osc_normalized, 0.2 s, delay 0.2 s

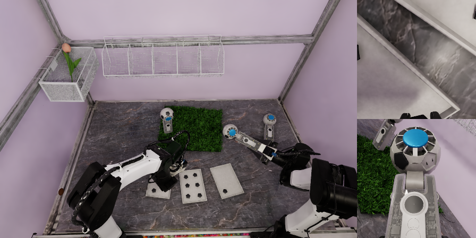R 350 -262 132, 66 75 -8, 64 -50 59, 47. L 212 121 42, -2 -3 -100, -78 -62 4, 18. Camera -120 67 878, 64 -1 -77, -2 -100 -1

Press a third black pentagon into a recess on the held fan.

[0.000, 0.000, 0.000, 0.000, 0.000, 0.000, 0.97, 0.144, -0.145, 0.191, -0.156, -0.020, 0.003, 0.76]
